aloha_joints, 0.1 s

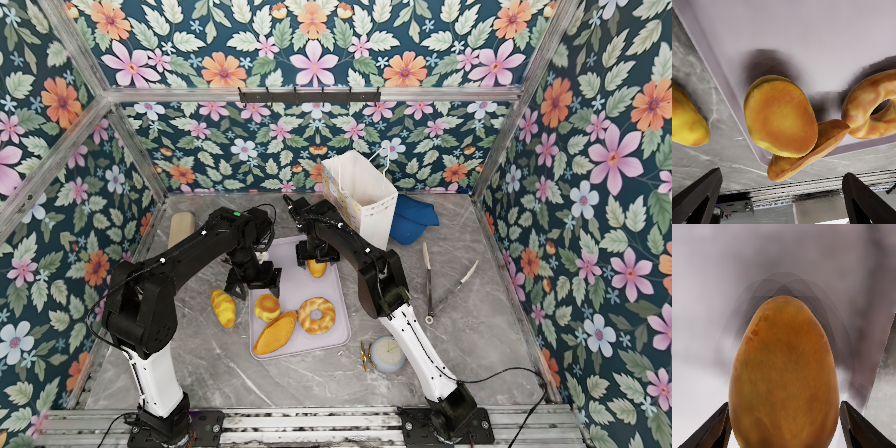R joints 36 153 146 -79 0 26, 428 -3 30, 5 4 -100, 16 -99 -3, 76. L joints -24 108 89 -77 13 -21, 284 139 110, -21 -14 -97, -2 -99 15, 88. Camera -124 -52 893, 63 -1 -77, -1 -100 0
[-0.415, 1.894, 1.552, -1.349, 0.228, -0.371, 0.93, 0.624, 2.667, 2.551, -1.375, 0.006, 0.449, 0.81]

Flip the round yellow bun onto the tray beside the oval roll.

[-0.413, 1.903, 1.560, -1.349, 0.227, -0.367, 0.93, 0.625, 2.683, 2.592, -1.395, 0.004, 0.450, 0.80]
